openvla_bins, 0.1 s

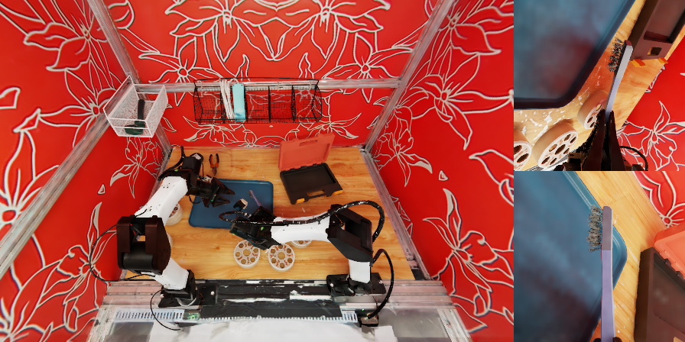R 17 157 852, 5 -38 92, 60 -73 -33, 8. L -110 104 822, 77 30 57, 50 -83 -24, 40. Camera 865, -2 -64 -77

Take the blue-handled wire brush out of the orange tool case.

126 129 127 127 128 125 0 128 128 128 128 128 128 112
